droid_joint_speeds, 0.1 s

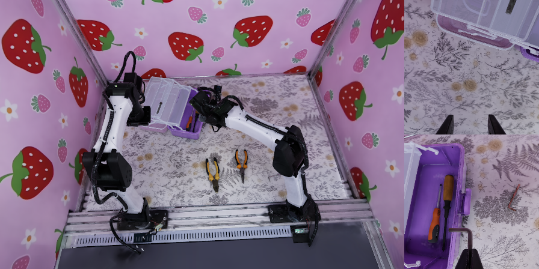R joints 48 116 105 -51 28 54, 391 4 168, 63 -1 -78, -19 -97 -14, 3. L joints -4 98 99 -82 -3 -5, 338 292 199, 16 5 -99, 3 -100 -5, 32. Camera -166 48 971, 50 0 -87, -4 -100 -3

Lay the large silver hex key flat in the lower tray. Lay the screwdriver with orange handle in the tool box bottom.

[0.08, 0.72, 0.92, 0.26, -0.34, -0.60, 1.00, 0.75, -0.27, -0.59, -0.05, 0.08, 0.52, 0.66]
